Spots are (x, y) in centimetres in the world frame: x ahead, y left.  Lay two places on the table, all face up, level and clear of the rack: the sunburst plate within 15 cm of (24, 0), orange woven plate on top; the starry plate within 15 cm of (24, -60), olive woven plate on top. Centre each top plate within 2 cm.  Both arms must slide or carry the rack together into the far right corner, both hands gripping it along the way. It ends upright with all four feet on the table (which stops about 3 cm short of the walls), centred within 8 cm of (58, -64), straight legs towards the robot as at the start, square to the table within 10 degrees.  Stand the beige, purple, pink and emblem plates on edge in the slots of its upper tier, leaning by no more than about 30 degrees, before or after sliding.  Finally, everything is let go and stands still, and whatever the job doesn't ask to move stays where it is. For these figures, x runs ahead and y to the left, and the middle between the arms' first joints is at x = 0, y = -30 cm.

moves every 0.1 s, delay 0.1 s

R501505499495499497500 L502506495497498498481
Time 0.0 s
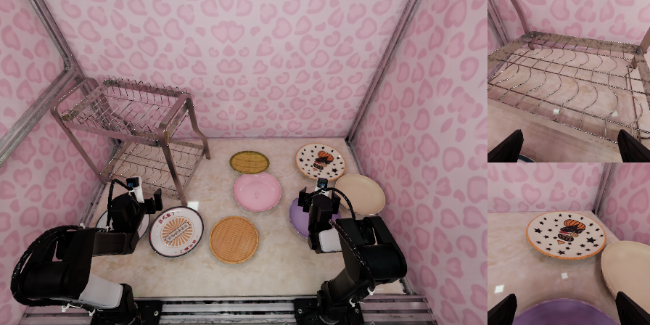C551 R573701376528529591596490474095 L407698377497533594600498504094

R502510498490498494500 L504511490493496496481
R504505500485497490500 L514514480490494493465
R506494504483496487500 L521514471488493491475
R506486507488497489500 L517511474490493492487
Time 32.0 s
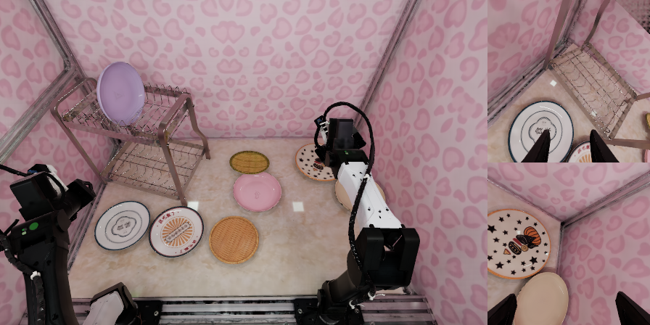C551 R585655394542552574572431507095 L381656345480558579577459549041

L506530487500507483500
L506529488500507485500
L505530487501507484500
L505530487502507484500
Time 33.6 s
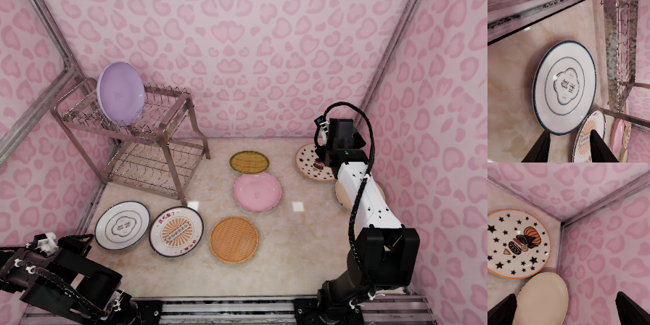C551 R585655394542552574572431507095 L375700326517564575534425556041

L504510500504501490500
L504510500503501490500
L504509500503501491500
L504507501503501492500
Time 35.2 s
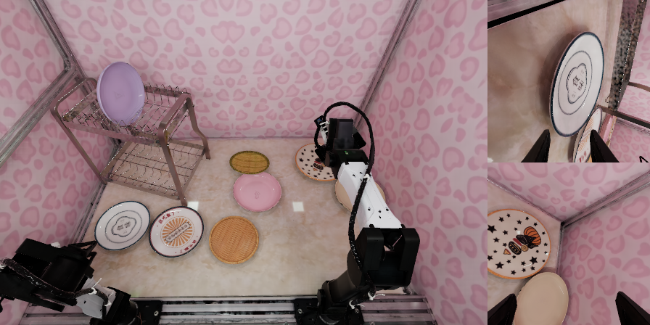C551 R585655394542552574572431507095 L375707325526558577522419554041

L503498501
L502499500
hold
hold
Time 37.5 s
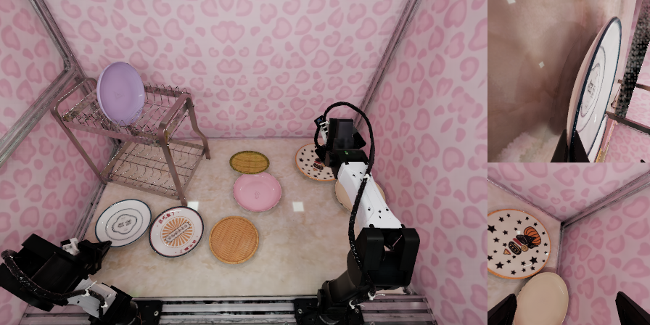C551 R585655394542552574572431507095 L380717333529557577520418554006

L498500501501499501495
L499500501501499500495
L497497501
L496494501
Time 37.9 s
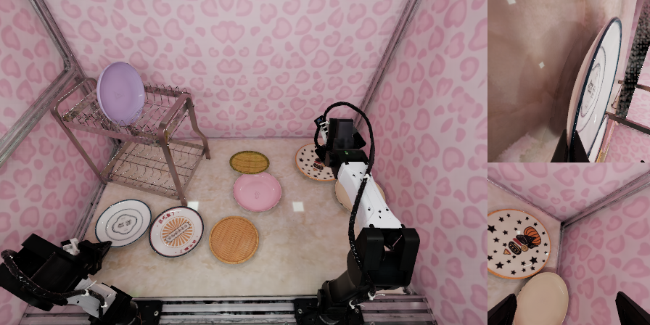C551 R585655394542552574572431507095 L380718333528557577520418554006

L494486501
L492478501
L488470501
L488466501
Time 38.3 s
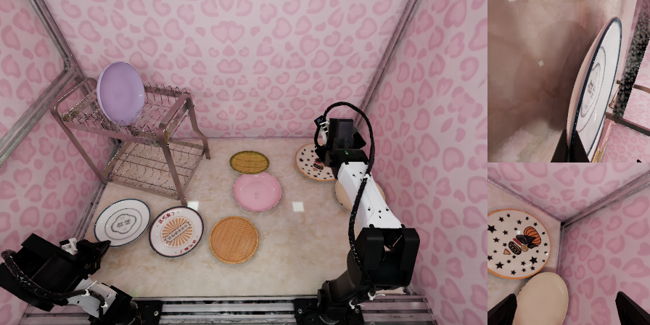C551 R585655394542552574572431507095 L379714333529557577518418554006

L493471500
L498477499
L500485498
L500488499
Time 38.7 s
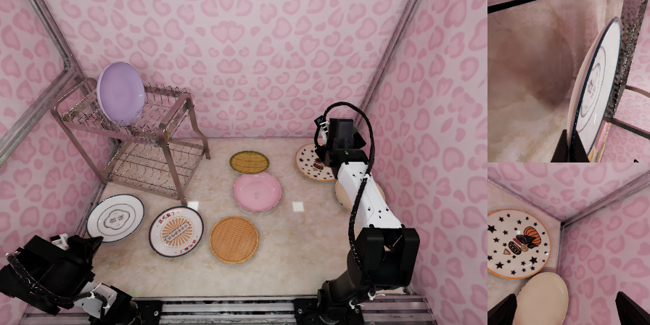C551 R585655394542552574572431507095 L377709333529557577519418554006

L498490500
L496490501502501503495
L495490502502501504495
L495490502502501504495
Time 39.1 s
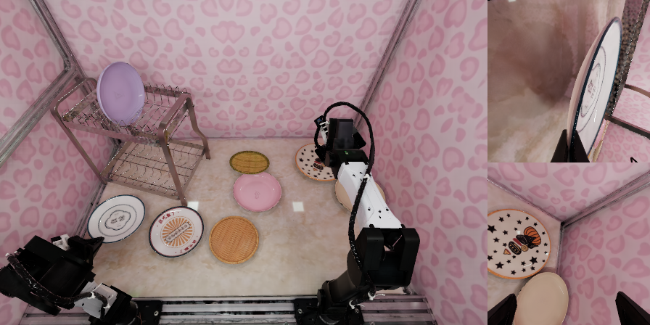C551 R585655394542552574572431507095 L377708333529557576518418555006

L496491501502500503495
L498494501
L500498500
hold
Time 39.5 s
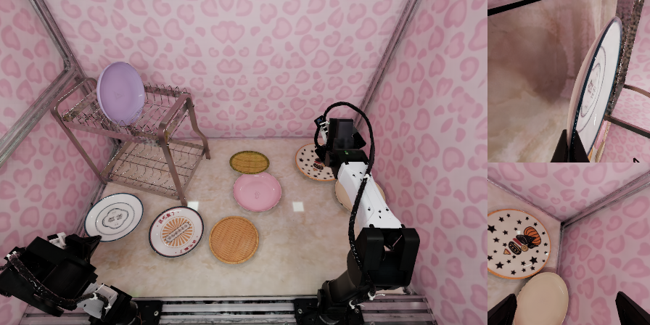C551 R585655394542552574572431507095 L376706333528557577520418554005

hold
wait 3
L504494499
L507489497
L510473494502500502495
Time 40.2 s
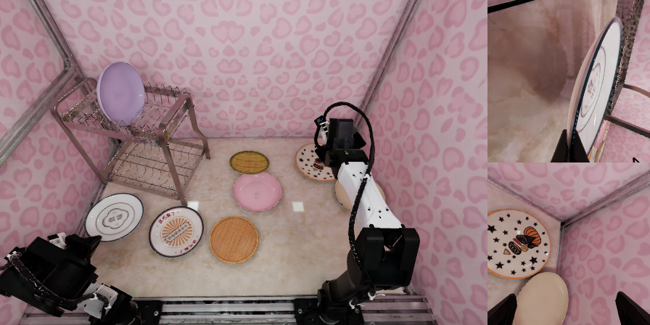C551 R585655394542552574572431507095 L377705333527557577521418554005

L512461492503500503495
L512446491505500507495
L513438490506499509495
L513434490507499509495
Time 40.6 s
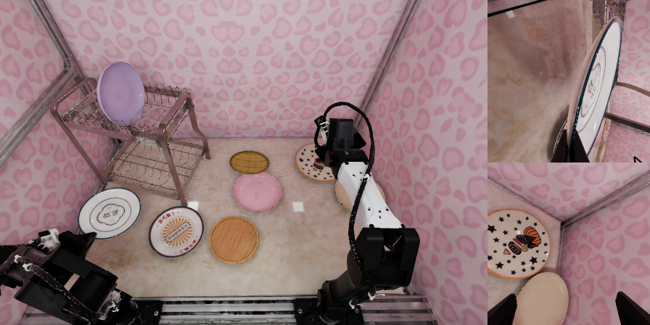C551 R585655394542552574572431507095 L378689330520556580529418550005

L512434491507499509495
L511435493506499508495
L510436494506498509495
L509435496506498509495
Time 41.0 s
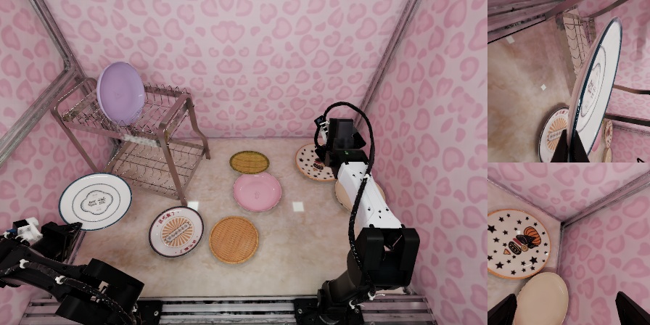C551 R585655394542552574572431507095 L379666328509552585540420544005

L507435497506497510495
L505435500506498510495
L504435501506497510495
L502435504505497510495
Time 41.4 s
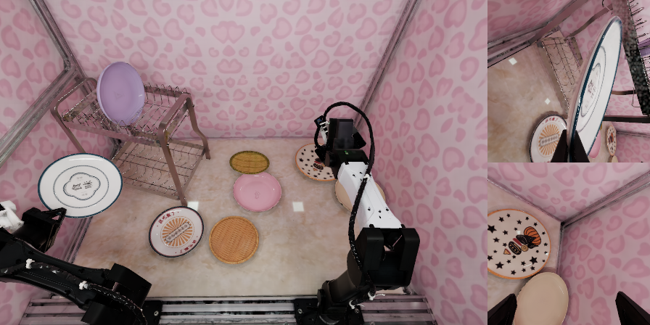C551 R585655394542552574572431507095 L380643327499546589553425540005

L500436507504498511495
L499437513503498512495
L495440516502497513495
L490443522501495515495
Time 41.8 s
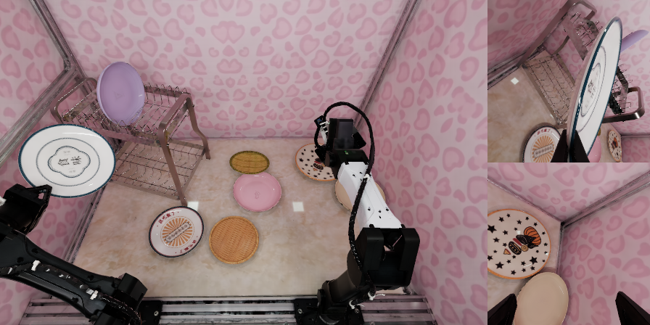C551 R585655394542552574572431507095 L386619330496540592565432532005

L486442527502493519495
L486445535504492521495
L484446540507489523495
L483454541508487521495
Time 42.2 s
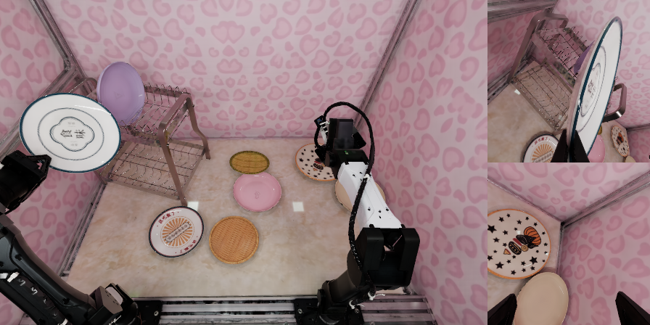C551 R585655394542552574572431507095 L392604339498538593579444524005

L480458541510485520495
L480460540511484519495
L483463542512484518495
L490461541514486518495
